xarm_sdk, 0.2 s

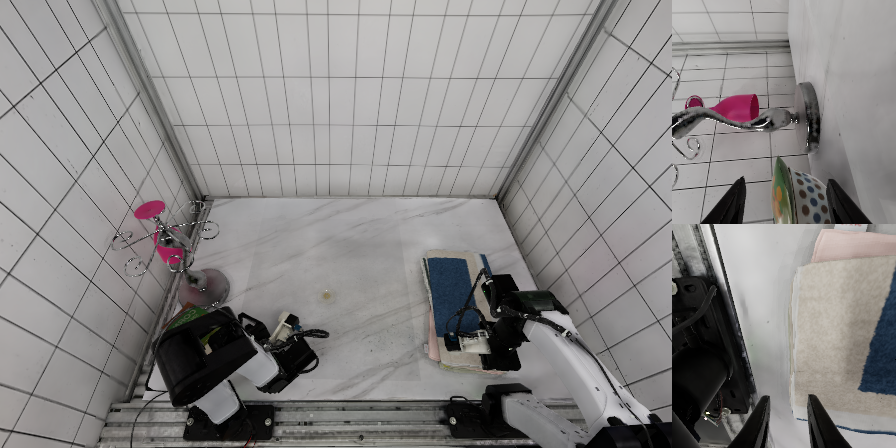R 112 -296 97, -8 1 -100, 99 -10 -8, 27. L 218 296 68, 80 60 -10, -9 -5 -99, 55. Camera -126 63 879, 65 -1 -76, -1 -100 0
right.set_servo_cartesian([112.1, -296.1, 97.3, -175.3, 0.0, 84.1])
right.set_gripper_position(252)
left.set_servo_cartesian([217.5, 295.7, 67.9, -95.8, 0.5, -53.2])
left.set_gripper_position(509)

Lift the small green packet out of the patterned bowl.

right.set_servo_cartesian([113.3, -297.0, 101.1, -175.9, 0.0, 83.9])
right.set_gripper_position(256)
left.set_gripper_position(510)
